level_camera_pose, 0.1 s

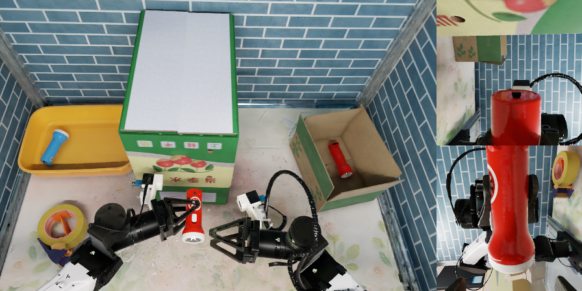R 23 703 198, -99 5 10, 5 100 -2, 72. L -27 708 268, 91 7 40, 7 -100 1, 34. Camera 963, 3 85 52, 100 -4 0
R506676299401505510505600498072 L493677317591507540507400501034

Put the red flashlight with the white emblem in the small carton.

R504675300401504512503600499073 L493677317591507540507400501014
